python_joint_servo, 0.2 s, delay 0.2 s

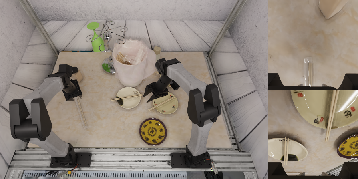R joints 19 114 92 -72 -24 80, 301 -83 115, -20 36 -91, -88 -47 0, 36. L joints 3 98 66 -41 -6 -21, 326 324 58, 28 12 -95, 42 -91 1, 40. Camera -82 -18 866, 51 0 -86, 0 -100 0
right.servo_j([0.334, 1.998, 1.609, -1.251, -0.422, 1.398])
right.gripper.move(0.036)
left.servo_j([0.059, 1.713, 1.150, -0.721, -0.103, -0.364])
left.gripper.move(0.040)

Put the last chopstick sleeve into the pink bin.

right.servo_j([0.335, 2.004, 1.605, -1.251, -0.419, 1.401])
left.servo_j([0.064, 1.707, 1.154, -0.715, -0.134, -0.380])
